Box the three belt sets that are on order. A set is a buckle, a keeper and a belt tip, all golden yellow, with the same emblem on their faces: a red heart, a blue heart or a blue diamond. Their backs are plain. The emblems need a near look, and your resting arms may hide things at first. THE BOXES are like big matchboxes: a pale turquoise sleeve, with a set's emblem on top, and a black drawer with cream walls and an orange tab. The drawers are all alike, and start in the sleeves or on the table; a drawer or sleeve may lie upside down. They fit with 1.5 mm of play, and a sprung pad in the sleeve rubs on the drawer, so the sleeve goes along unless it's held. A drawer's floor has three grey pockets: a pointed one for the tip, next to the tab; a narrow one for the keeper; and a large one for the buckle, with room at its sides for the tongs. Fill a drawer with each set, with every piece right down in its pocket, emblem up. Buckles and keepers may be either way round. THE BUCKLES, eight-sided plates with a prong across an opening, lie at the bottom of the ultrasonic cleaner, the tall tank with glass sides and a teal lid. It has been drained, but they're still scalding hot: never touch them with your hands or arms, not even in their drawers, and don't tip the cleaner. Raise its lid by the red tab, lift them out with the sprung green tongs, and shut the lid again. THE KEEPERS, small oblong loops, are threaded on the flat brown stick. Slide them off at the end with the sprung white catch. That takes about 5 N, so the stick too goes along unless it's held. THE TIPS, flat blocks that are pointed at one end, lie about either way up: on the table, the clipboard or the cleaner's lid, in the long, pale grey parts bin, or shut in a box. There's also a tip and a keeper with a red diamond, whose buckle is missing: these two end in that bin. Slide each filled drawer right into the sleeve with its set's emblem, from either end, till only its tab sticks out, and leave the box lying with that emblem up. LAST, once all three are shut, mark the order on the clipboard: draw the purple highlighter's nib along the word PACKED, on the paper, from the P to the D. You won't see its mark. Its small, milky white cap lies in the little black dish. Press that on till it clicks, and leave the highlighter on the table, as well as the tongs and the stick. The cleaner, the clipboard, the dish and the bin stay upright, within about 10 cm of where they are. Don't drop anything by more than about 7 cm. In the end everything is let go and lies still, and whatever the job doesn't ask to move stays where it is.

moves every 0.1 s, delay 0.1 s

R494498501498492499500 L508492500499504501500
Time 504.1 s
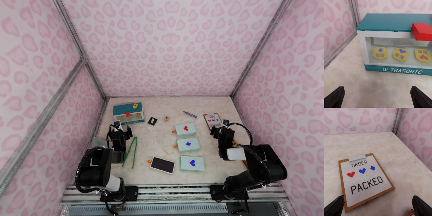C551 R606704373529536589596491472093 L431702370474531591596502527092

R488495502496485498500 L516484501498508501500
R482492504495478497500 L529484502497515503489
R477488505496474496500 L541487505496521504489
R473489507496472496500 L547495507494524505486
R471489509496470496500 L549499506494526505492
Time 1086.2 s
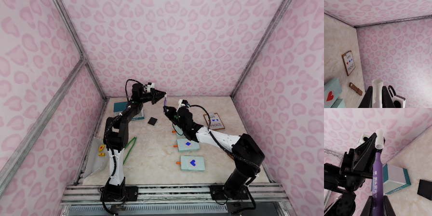C551 R507660382444518581542590509014 L510658408595505532509401489014

R500503500 L499497501
R500503500 L499497501
R500503500
R500503500
R500502500
R500502500
R500502500
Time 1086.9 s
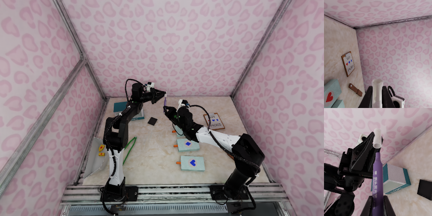C551 R507660382444518581542590509014 L509657408594505533509401488014

L497502499
L494503498499499500490
L497502496
L500500494500500500490
L501498493
L500499493
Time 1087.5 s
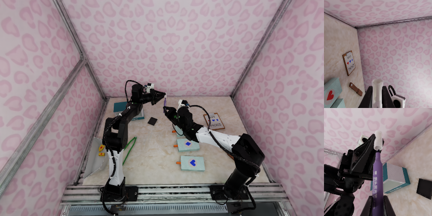C551 R506661382444518580542590509014 L509659407594506533510401489014

L500499492
L499499490
L499500486
L500500484
L500500487
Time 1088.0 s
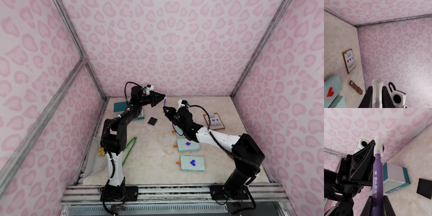C551 R506661382443519580542590509014 L509659403594506534510401489014

R504499503500502500490 L503500488499503499490
R507497506501503501490 L506500488499505499490
R507497507501503501490 L507499488498506499490
R509495508501504501490 L508499486498508499490
R510494509502505501490 L509499484497509499490
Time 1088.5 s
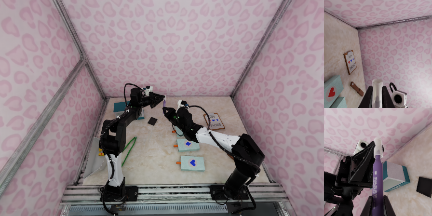C551 R506662381443519580543590509014 L508660402593505536510401488014

R511493511502506502490 L509499484497509499490
R512492512502506502490 L509499484497509499490
R512492512502506502490 L509499484497509499490
R512492512502506502490 L509499484497509499490
R512492512502506502490 L509499484498509499490
R512492512502506502490 L509499485498508499490
R512492511502506502490 L508499485498508499490
R512492511502506502490 L508499485498508499490
R512492511502506502490 L509499485498508499490
R512492511502506502490 L509499485498508500490
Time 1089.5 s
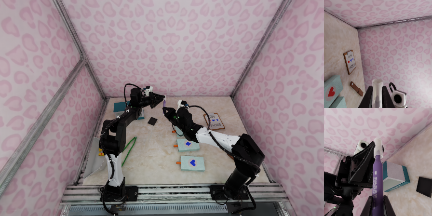C551 R506662381443519580543590509014 L508660402593505536510401488014

R512492511502506502490 L508499485498508500490
R512492511502506502490 L508499485498508500490
R512492511502506502490 L509498485498508500490
R512492511502506502490 L509498485498508500490
R512492511502506502490 L508499485498508500490
R512492511502506502490 L508499485498508500490
R512492511502506502490 L509499485498508500490
R513491512503506502490 L510499483498509499490
R514491513503507502490 L511499481498510499490
R515490514503508502490 L512499479498511499490
R517489516503508502490 L513500478497512500490
R518488517504509503490 L513499478497512500490
R516488515504508502490 L509499485497509500490
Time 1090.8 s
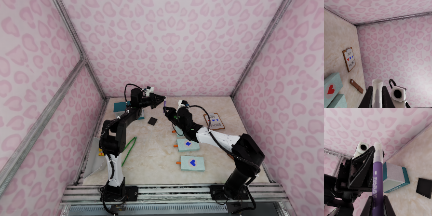C551 R506661382444519580542590509014 L509660400594505533510401487014

R515488514504508502490 L508499486497508499490
R515488514504508502490 L508499486497508499490
R515488514504508502490 L508499486497508499490
R515488514504508502490 L508499486497508500490
R515489514504508502490 L508499486497508500490
R515488514504508502490 L508499486497508499490
R515488514504508502490 L508499486497508499490
R515488514504508502490 L508499486497508500490
R515488514504508502490 L508499486496508500490
R515489514504508502490 L508499486497508500490
R515489514504508502490 L508499486497508499490
R515488514504508502490 L508499486497508499490
R515489514504508502490 L508499486496508500490
R515489514503508502490 L508499486497508500490
R515489514504508502490 L508499486497508500490
R500500500500500500490 L500500500500500500490
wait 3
R499500499 L498500501500499500490
R497501497500499500490 L496499503
R496502496499498500490 L494499505500498500490
R496502496 L494499505
R496502496 L495499505
R496502496 L495499505
R496502496 L495499505
R496502496 L494499505
R496502497 L495499505
R497502497 L495499505
R498502498 L495499504
R499502498 L496499504
R499502499 L498499503
R499502499 L498499503
R499501499 L498499503
R499502499 L499499503
R499501499 L499499503
L499499502
L499499502
L499499502
L499499502
L499499502
L499499502501499500521
L499499502501499500521
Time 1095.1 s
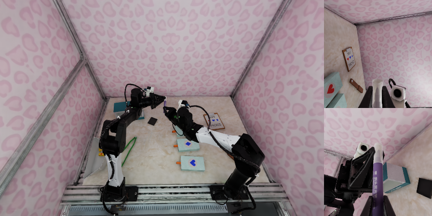C551 R506661382444519580542590508014 L509660400594505533509401488015

L490498502501499500517
R499497500 L480501501
R499497500 L469500496
R499496500 L463500490
R500496500 L463501481
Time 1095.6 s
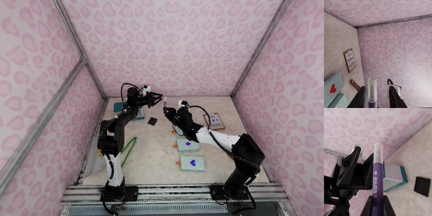C551 R507663382444521580543590507014 L502658401594504535509401488033

R500496500 L465505477
R500496500 L479508481
R500496500 L492510487
R507507509501501494490 L502512491500503501500
R514518517501501488490 L504513492
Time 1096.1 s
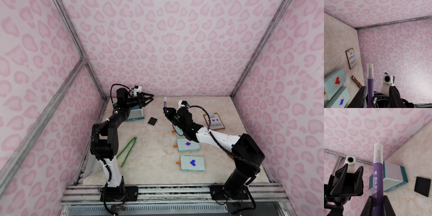C551 R507663382444521580543590507014 L490655397593503536508401487033

R515522518500501486490 L504513493
R518532522498501482490 L504512493
R517537523497501479490 L503509495
R512529518497500482490 L502504497
R513527521497500481490
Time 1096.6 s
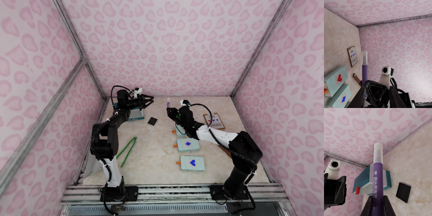C551 R513672388449531581559581506014 L490658396594504535509401488033

R515526522498500480490
R513520520499500483490
R516527521498500481490
R517530522497500479490
R515524521498501483490
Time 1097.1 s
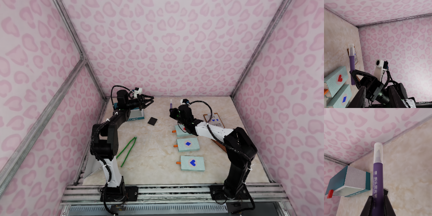C551 R518682394457542579575566505014 L490658396594504535509401487033

R517526522497501481490
R519529522497501480490
R517523521498502482490
R521527522498503480490
R523530523498503478490
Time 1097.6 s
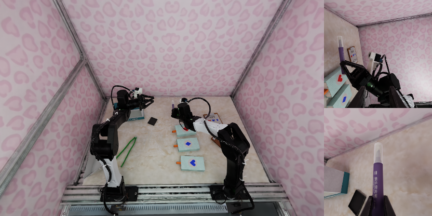C551 R523693402465553578587549505014 L490658396594504534509401487033

R520524521498503481490
R523527522498503480490
R525529523498503479490
R522524521498503482490
R524527521498504480490
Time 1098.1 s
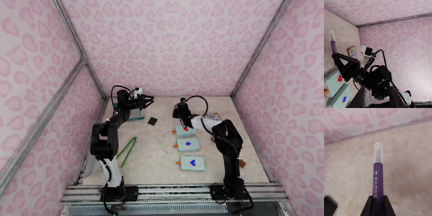C551 R529703409477560577595529505014 L490658396594504534509401487033

R524526520497504480490
R522524521498504481490
R521524517498503484490
R519523512498503486490
R516519509498503489490
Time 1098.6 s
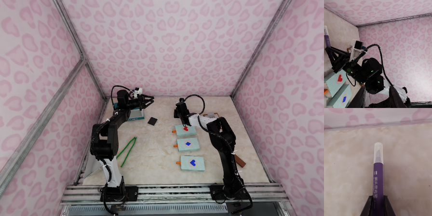C551 R534713415489564576599510505014 L490658396594504534509401487033

R513515509499504491490
R511511509499504493490
R511508508499504494490
R510509507499504495490
R509510505499504496490
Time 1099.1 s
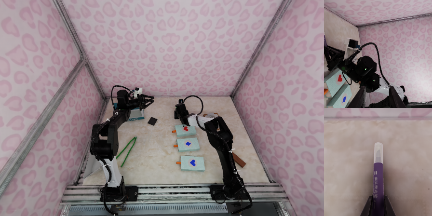C551 R536718417494565576600503506014 L490658396594504534509401487033

R508512504499504497490
R508511504500504498490
R507507505500504498490
R507505505500504498490
R508505504500504498490
